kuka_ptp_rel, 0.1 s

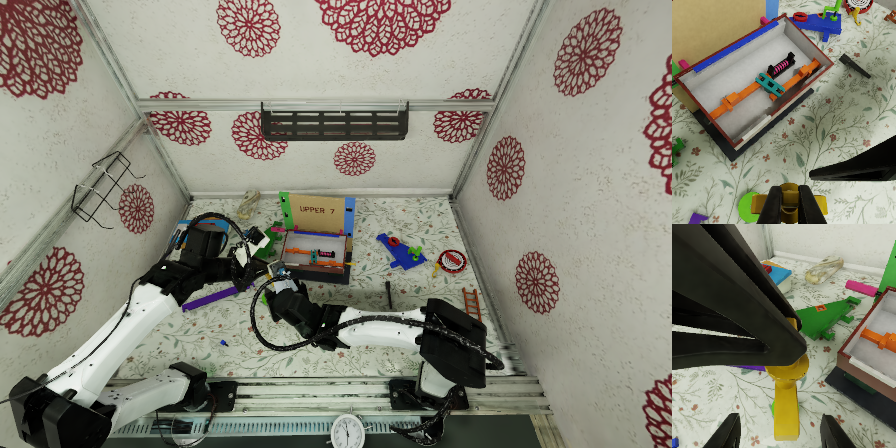R joints 70 92 54 9 29 23, 229 100 188, 72 58 -38, 58 -81 -13, 45. L joints -21 64 57 -39 28 16, 260 121 234, 42 -65 -63, -79 -61 10, 10. Camera -130 -64 879, 64 0 -77, -1 -100 0

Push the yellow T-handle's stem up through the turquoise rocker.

R: GRIP(46.0)
L: GRIP(0.0)
